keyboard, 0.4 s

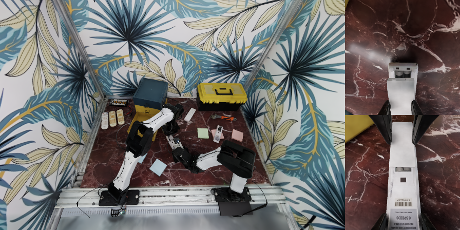R 69 884 383, -32 63 71, 90 -4 43, 40. L 29 839 463, 2 100 -7, 90 1 44, 24. Camera 901, 4 80 60, 100 -5 0

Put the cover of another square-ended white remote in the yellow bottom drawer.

R> d1 f2 s1 x40 L> x7
